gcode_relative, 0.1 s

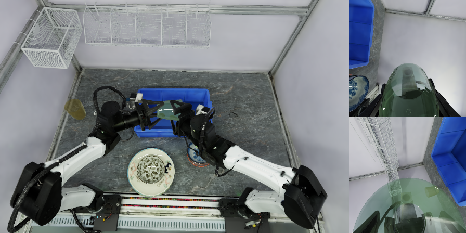R 306 -2 271, 79 58 -20, -25 2 -97, 78. L 304 45 272, 41 -91 -7, 13 -2 99, 64. Camera -104 -15 930, 50 1 -86, 3 -100 1

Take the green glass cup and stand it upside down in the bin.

T1 G91 G1 X0.0 Y0.0 Z0.0 A0.0 B0.0 C0.0 S42.8
T2 G91 G1 X0.0 Y0.0 Z0.0 A0.0 B0.0 C0.0 S23.3
